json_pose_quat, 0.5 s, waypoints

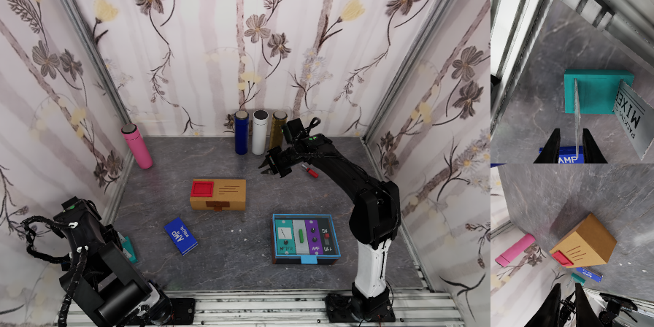R 417 -19 184, 17 64 -75, -71 -44 -54, 16. L 148 454 98, -2 -1 -100, 84 54 -2, 24. Camera -116 62 882, 62 -2 -78, -1 -100 1
{"right": {"position": [0.417, -0.019, 0.184], "rotation": [0.349, -0.847, 0.395, 0.061], "gripper": 0.016}, "left": {"position": [0.148, 0.454, 0.098], "rotation": [0.006, -0.480, -0.877, 0.009], "gripper": 0.024}}

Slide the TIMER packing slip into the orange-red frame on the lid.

{"right": {"position": [0.417, -0.020, 0.184], "rotation": [0.351, -0.845, 0.398, 0.061]}, "left": {"position": [0.151, 0.459, 0.094], "rotation": [0.002, -0.486, -0.874, 0.004]}}
